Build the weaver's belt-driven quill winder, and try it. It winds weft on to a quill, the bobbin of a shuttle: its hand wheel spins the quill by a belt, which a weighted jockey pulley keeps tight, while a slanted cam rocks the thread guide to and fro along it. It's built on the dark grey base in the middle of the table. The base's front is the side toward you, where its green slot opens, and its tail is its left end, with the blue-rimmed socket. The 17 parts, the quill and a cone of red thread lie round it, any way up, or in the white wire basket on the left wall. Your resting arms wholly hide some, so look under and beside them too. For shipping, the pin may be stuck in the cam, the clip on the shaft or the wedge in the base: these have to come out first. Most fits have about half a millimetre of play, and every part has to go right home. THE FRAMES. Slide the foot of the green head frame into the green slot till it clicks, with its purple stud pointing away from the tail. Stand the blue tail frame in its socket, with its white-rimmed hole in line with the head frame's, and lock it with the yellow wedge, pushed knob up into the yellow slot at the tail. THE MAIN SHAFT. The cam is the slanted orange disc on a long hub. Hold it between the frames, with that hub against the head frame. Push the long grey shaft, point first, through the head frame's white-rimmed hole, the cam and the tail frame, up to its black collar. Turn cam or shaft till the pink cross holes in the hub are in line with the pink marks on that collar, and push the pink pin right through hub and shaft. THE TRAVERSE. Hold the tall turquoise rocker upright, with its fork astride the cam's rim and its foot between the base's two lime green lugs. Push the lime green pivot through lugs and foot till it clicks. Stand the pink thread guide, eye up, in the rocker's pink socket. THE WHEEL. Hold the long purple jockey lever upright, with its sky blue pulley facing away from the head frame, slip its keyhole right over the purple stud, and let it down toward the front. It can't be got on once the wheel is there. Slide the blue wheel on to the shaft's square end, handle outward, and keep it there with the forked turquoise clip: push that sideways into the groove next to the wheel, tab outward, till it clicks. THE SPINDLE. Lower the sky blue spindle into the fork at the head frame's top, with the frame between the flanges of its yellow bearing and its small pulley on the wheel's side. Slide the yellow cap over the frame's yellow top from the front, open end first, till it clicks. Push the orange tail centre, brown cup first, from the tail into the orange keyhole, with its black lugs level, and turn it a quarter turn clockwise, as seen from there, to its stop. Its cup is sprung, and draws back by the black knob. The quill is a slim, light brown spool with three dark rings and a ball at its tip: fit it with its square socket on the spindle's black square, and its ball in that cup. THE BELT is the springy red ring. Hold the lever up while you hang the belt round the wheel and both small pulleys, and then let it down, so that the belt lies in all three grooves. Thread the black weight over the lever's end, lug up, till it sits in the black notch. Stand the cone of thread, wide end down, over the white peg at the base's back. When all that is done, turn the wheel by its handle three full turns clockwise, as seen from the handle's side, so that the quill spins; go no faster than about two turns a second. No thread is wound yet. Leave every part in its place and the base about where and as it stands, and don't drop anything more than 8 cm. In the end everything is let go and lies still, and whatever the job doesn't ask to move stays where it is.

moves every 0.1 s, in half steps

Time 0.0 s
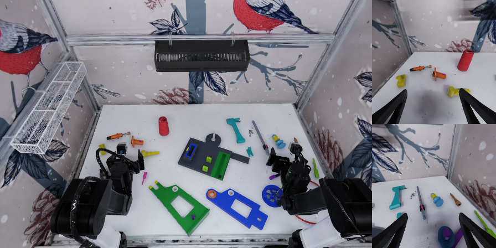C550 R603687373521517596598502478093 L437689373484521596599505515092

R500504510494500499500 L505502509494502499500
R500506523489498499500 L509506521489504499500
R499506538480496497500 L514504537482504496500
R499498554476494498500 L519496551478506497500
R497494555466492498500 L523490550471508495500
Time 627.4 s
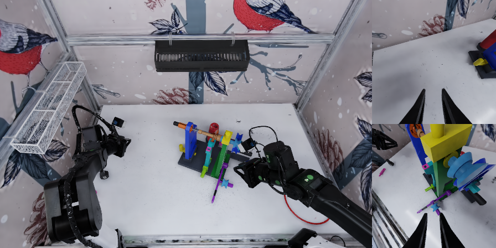C550 R546670344445564553579520558023 L435686382530562573593498464029

R484510532515492523500 L449604335402420477500
R481490525516492518500 L440602314404420490500
R482482516513492513500 L432596303406422499500
R484478512510494510500 L411574306415426515500
R487482510508494507500 L399554313423430524500
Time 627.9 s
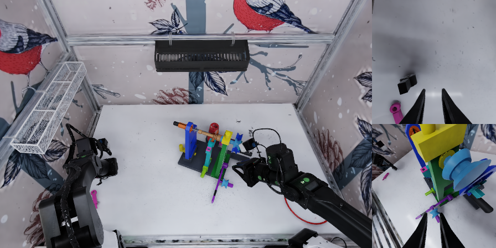C550 R545672347439558555576523561023 L422699354504591541598488516029

R490486507506496505500 L400532337435444530500
R491490505505496504500 L405518356443454531500
R494492505 L430518390454472523500
R495494504 L451518417463482514500
L474526447470492500500
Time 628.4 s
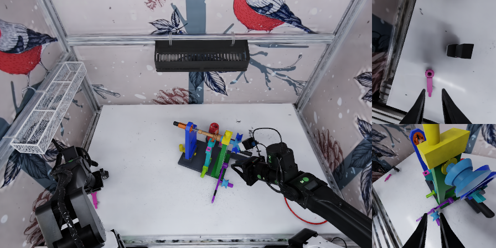C550 R544671348437555555575523563023 L407704335485598513591508541029

L489534463474498492500
L496522475482502493500
L500508480489504496500
L501498484494504499500
L502496486494504499500
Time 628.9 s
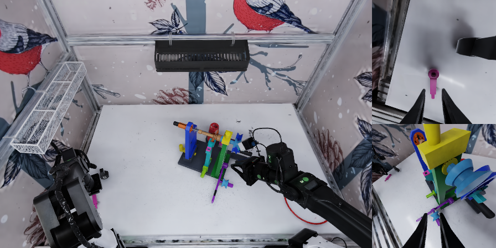C550 R544671348437555555574523563023 L406708333488599507590508542029

L502496486494504499500
L502496486494504499500
L502496486
L501498489
L501496492
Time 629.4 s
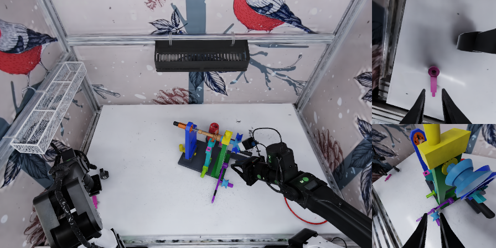C550 R544671348437555555574523563023 L406708332489599505591508541029

L499496496
L499496498
L497496500
L498496501
hold
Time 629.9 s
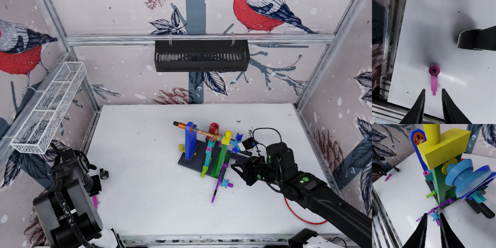C550 R544671348437555555574523563023 L406707331489599504591509540029

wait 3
L502510499498500497500
L502520496494498492500
L504530492490498487500
L505538491488498484500
L507532492489500486500
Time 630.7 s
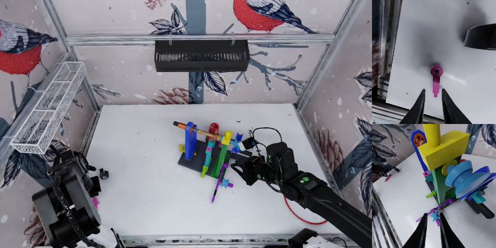C550 R544670348437555555574523563023 L405710330491600500591508542029

L508526497492502486500
L508524501493502485500
L510526500493502485500
L512528499492502483500
L513528497493502485500
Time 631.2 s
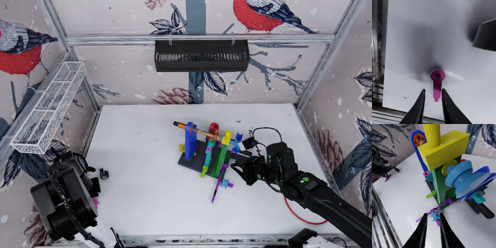C550 R544670348437555555574523563023 L405713330496600496591506541029

L510528500493500485500
L512522499496500488500
L510518500497500490500
L511512501500502490500
L511512501500502490500
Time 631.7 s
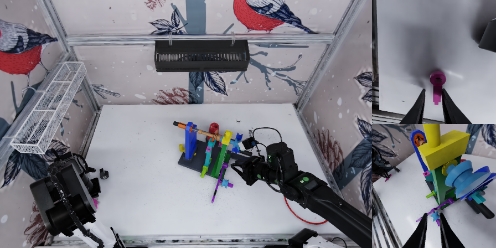C550 R544670348437555555574523563023 L405714330498600494591504541029

L510512500498500491500
L510512500500500493500
L510512500500500493500
L507508500
L504506499
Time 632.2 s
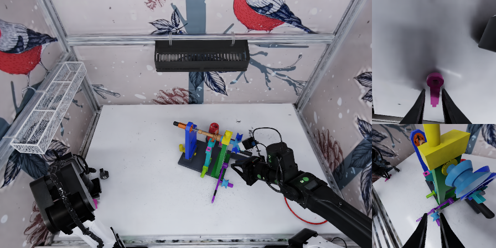C550 R544670348437555555574523563023 L406716330502600494591501541029

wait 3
L504504499
L508506501
L508506501
L507506500
L506506498500500500479
L506506498500500500479
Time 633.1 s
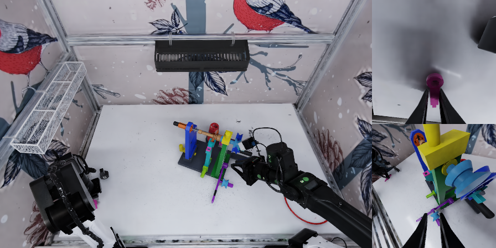C550 R544670348437555555574523563023 L406716330502600495591501541016

L506506498498500501489
L508506497
L508506497
L508506497
L508506497497500500506
L506506495
L506506495
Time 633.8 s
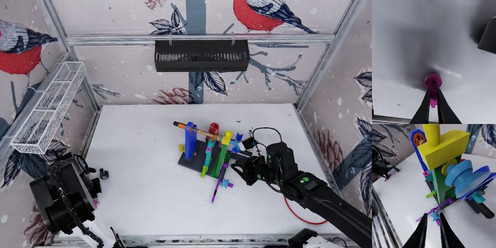C550 R544670348437555555575523563023 L406716330501600495591501541013

L508506497
L508506497
L508506497
L508506497
L508506497
L508506497
L506506495
L508506497
L508506497
L508506497
L504490495501500504500
L501476494505500509500
L499460496508500517500
L496444498513500523500
L491432502516498528500
L490430497516496531500
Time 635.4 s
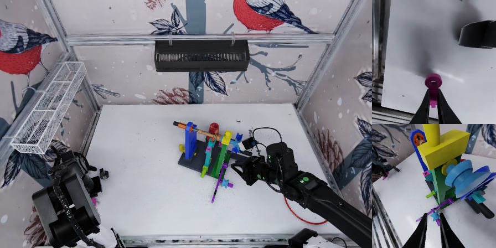C550 R544670348437555555575523563023 L407709331493600503592505540013

L491438495512496529500
L493446490508496524500
L493466490503496518500
L493480488500496513500
L494488489497496510500
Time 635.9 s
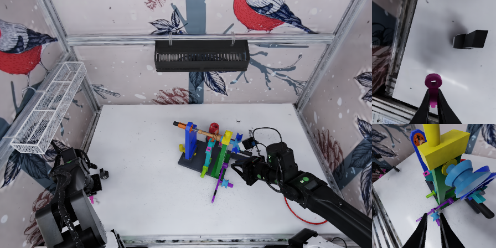C550 R544670348437555555575523563023 L406703331483598509591512540013

L494488492498496507500
L492488493500496507500
L494488495500496507500
L495488496500496507500
L496492498
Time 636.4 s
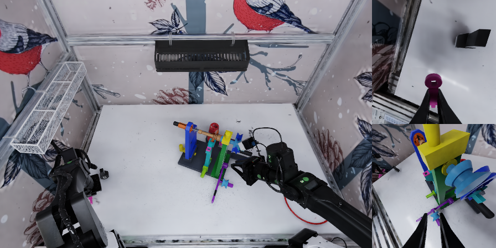C550 R544670348437555555575523563023 L406702331480598508590514542013

L498496497
hold
hold
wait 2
L498488524506506505500
L500478546513512510500
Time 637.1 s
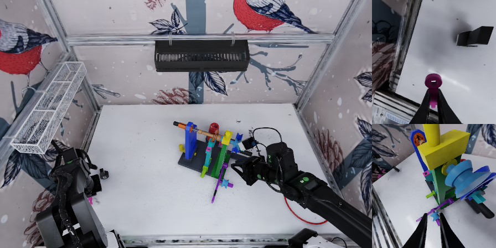C550 R544670348437555555575523563023 L406701330480598507590516541013

L503456583526520521500
L502436617538524529500
L512408647550528535500
L520392661558528536500
L537376660564526534500
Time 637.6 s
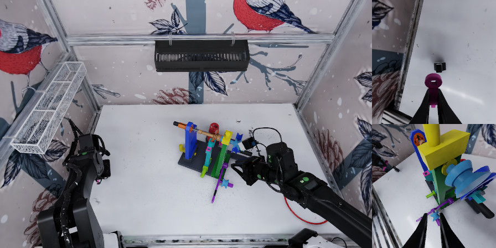C550 R544670348437555555575523563023 L412691350469590532594523526013

L548366657569526530500
L564354645569524525500
L573344638571522521500
L585336621572520515500
L593330608574520511500
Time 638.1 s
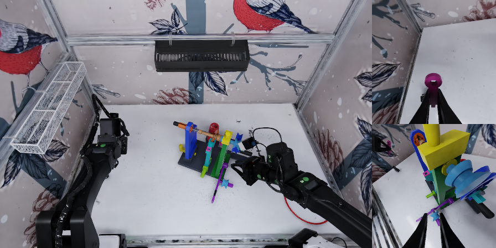C550 R544670348437555555575523563023 L429670374469568567595528516013

L601324589575518506500
L606318575576518500500
L612314558576518494500
L614312543575518490500
L625330525571518484500
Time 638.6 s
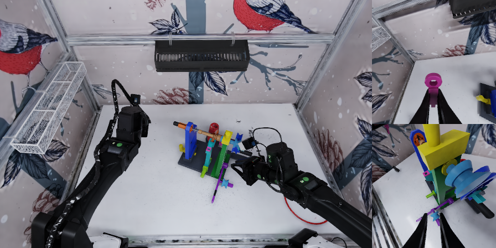C550 R544670348437555555575523563023 L453645385483539591597523508013

L634348513567520482500
L647396498557522479500
L653434486549524478500
L655482469540526477500
L654518460531526478500
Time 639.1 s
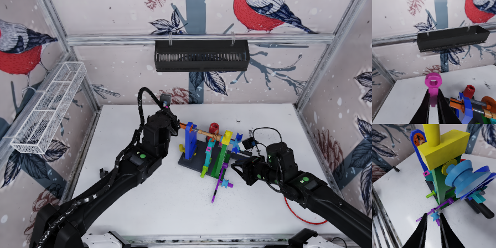C550 R544670348437555555575523563023 L486635380506515599599513492013

L648538447525526481500
L641538437524526479500
L623540433522528476500
L607546436517530477500
L583542451514526479500
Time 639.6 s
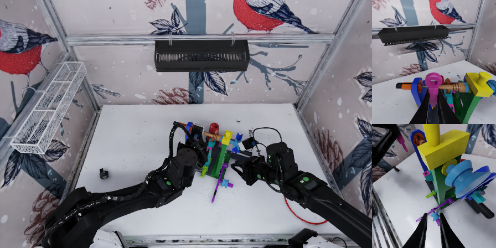C550 R544670348437555555575523563023 L513651365528509595595509471013

L568536463513522480500
L550520492511514481500
L538514514509510483500
L528510524509508485500
L524512522510508487500
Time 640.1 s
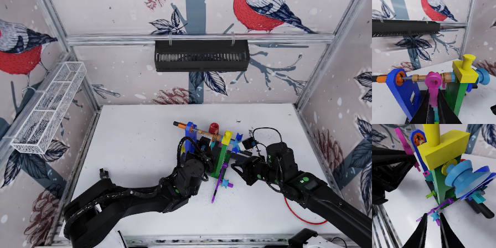C550 R544670348437555555575523563023 L520660364534507594594506466013

L518500517509506488500
L515492509509506488500
L511486504507506490500
L510486503508506491500
L510492503505506494500
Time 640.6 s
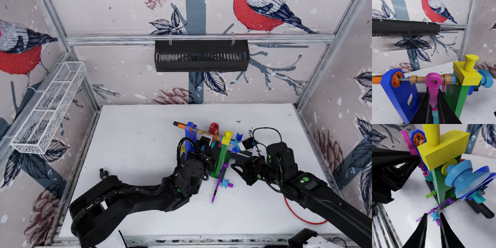C550 R544670348437555555575523563023 L521660365535504594594504465013

L510494503505506494500
L508498504505504496500
L507498502
hold
hold
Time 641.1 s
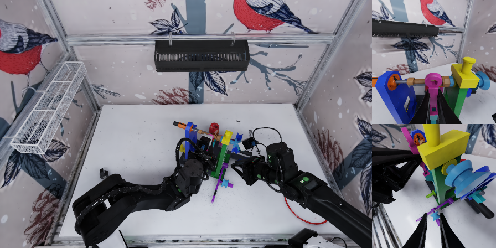C550 R544670348437555555575523563023 L522659366537501593593502463013

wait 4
L502508499497500502500
L503514498
L503514498
L503520498
L502524496
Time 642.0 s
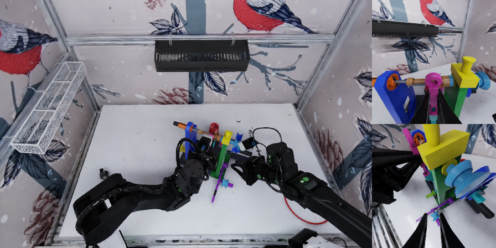C550 R544670348437555555575523563023 L522660366537502593593503463013

L502520496
L500520497
L500518497
L500516497
L500512497
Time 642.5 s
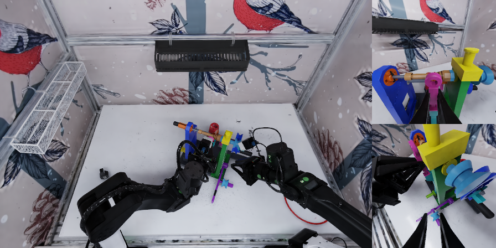C550 R544670348437555555575523563023 L522663366537503593593503463013

L500506497
L500502497
L500504497
L500504497
L500504497
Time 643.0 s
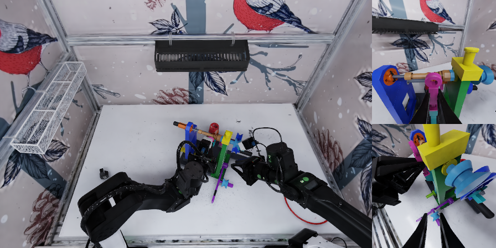C550 R544670348437555555575523563023 L522663366537502593593503463013

L500504497
L499504498
hold
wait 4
L501506502498500501500
L501512502497500502500
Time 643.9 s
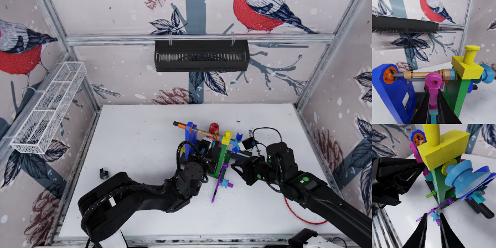C550 R544670348437555555575523563023 L522664365537503593593503463013

L501512502
L500514503495500504500
L498516504495498504500
L497516502495498504500
L498516501495500504500
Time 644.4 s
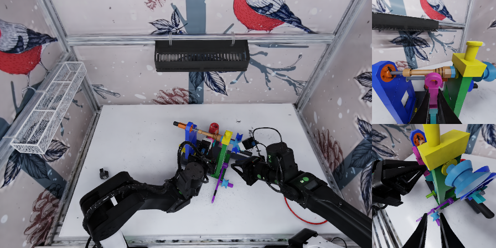C550 R544670348437555555575523563023 L522666366537504593593502463013

L498512501
L500510500
L498510501
L498510501496500505500
L498510501
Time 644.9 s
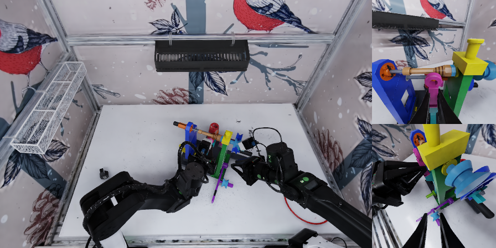C550 R544670348437555555575523563023 L522667365537505593593502463013

L498506501
hold
hold
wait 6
L500504500500500503520
L500502500500500503520
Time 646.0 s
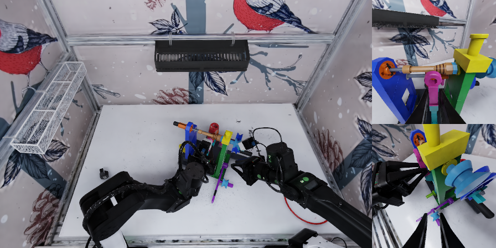C550 R544670348437555555575523563023 L522668366536508593593504463026

L500498500502500499512
L502488499504500495500
L502484499505500494500
L503484500505500494500
L503484500505500494500
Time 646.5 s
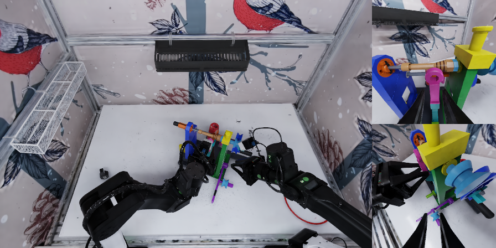C550 R544670348437555555575523563023 L522669366536509593593505463032

L503486500504500495500
L502490499
L502494499
L502496499
L502498499
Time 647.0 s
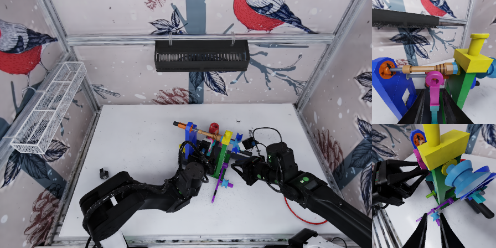C550 R544670348437555555575523563023 L522668366536507593593503463032

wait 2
R522498503504500492500 L498498481
R544494504509500485500 L494498462
R581496516511502469500 L483500435499506498492
R601496520513500457500 L478502416498510494492
R626514532502502443500 L485522405488526491500
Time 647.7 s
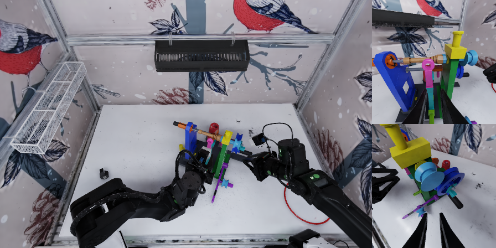C550 R558668353449559562581509558023 L521669355542508591591503458025

R638540535489504433500 L500544402476540488500
R650566534471506429500 L514584416451550489500
R658582528460508428500 L529616430431556495500
R665586514449506433500 L529638440407554501500
R666584503443504435500 L519654443391548506500
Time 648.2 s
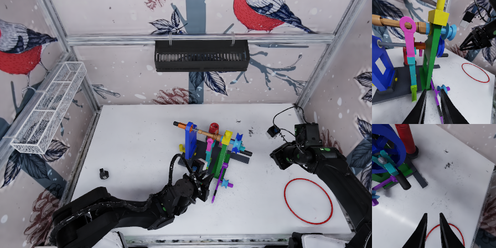C550 R590678364485584553586485548023 L522683342565530570576481438025

R669584484436500443500 L505640438381538503500
R667584468431496450500 L501618429376528499500
R663584446424492457500 L493600425382520500500
R657580432420490465500 L483588422386514502500
R637574420421486475500 L488572431407510503500
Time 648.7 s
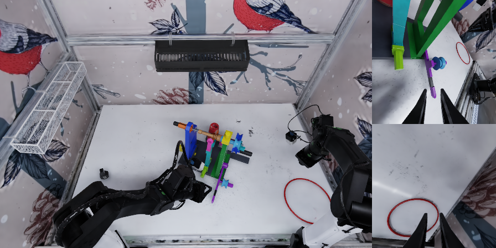C550 R624692362513598516584481551023 L521699334573561531568443453025

R624566412421484485500 L495558444424506503500
R591558415432484494500 L509548455448504502500
R566552422442484499500 L517540469466504501500
R533548432457486503500 L514526479478502501500
R514546446468488504500 L511512489487502500500
